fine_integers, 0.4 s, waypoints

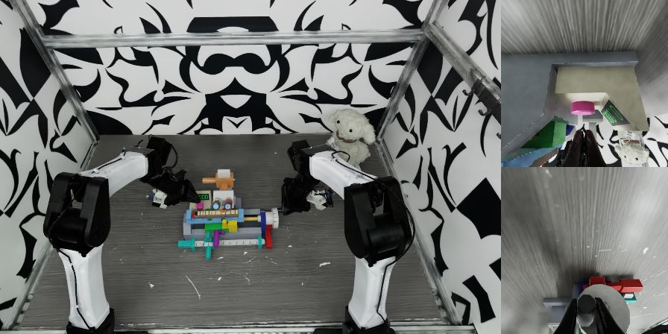R 354 -161 78, -2 28 -96, -100 -3 1, 16. L 395 118 76, -1 -63 -77, 100 -2 0, 0. Camera -130 -47 861, 64 -1 -77, -1 -100 0
35375,-16066,7785,-21080,20407,3134,1558,39456,11849,7633,18430,18075,-6562,0

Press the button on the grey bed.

35371,-16067,7786,-21083,20405,3134,1102,38877,12202,6426,18477,18470,-6638,0
